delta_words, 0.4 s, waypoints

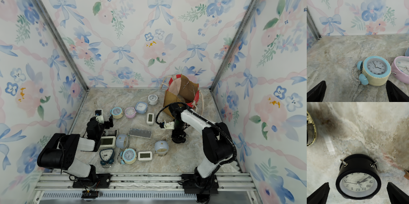R 155 814 389, 0 100 -2, 17 2 99, 90. L -338 779 497, -2 27 96, 100 4 1, 92. Camera 884, 0 78 63, 100 0 0

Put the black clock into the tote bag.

R right 18 down 44 near 4 cw 1 open 1 L right 0
